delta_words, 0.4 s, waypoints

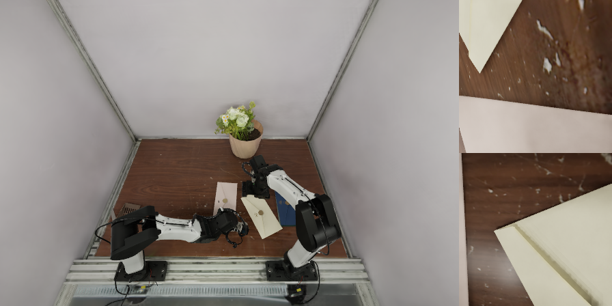R 100 820 407, -22 97 9, 98 22 -1, 79. L -7 864 332, 32 69 65, -25 72 -64, 0. Camera 903, 0 77 63, 100 1 0

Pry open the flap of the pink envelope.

R left 110 down 6 away 7 tipnear 4 cw 2 tipleft 13 open 1 L right 3 up 3 away 2 tipaway 1 tipright 1
